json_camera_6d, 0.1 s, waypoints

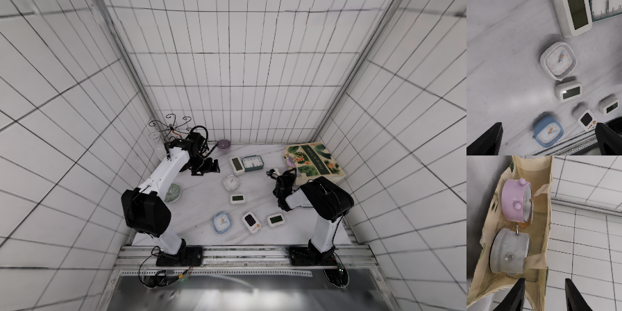R 358 100 807, 67 -53 53, -8 -75 -65, 41. L -119 88 709, 35 51 79, 93 -18 -31, 92. Camera 800, 0 -65 -76
{"right": {"position": [0.358, 0.100, 0.807], "rotation": [-0.741, -0.391, 0.546, -0.083, -0.754, -0.651], "gripper": 0.041}, "left": {"position": [-0.119, 0.088, 0.709], "rotation": [0.014, -0.844, 0.537, 0.935, -0.179, -0.306], "gripper": 0.092}}

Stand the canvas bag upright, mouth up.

{"right": {"position": [0.356, 0.098, 0.812], "rotation": [-0.765, -0.394, 0.510, -0.069, -0.736, -0.673], "gripper": 0.041}, "left": {"position": [-0.119, 0.088, 0.708], "rotation": [0.016, -0.843, 0.538, 0.934, -0.180, -0.309], "gripper": 0.093}}
